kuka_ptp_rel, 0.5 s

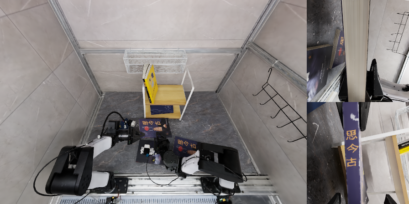R joints 73 112 32 73 50 -68, 242 41 125, 92 38 -8, 17 -22 96, 48. L joints -3 83 27 3 73 -47, 242 130 136, 12 -97 -22, 19 -20 96, 12. Camera -50 65 801, 65 0 -76, 0 -100 0

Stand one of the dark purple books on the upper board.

R: PTP_REL {A1 -2.02, A2 1.70, A3 2.15, A4 -0.16, A5 -2.17, A6 -0.32}
R: GRIP(49.2)
L: PTP_REL {A1 0.00, A2 -0.01, A3 0.00, A4 0.00, A5 0.00, A6 0.17}
L: GRIP(0.0)
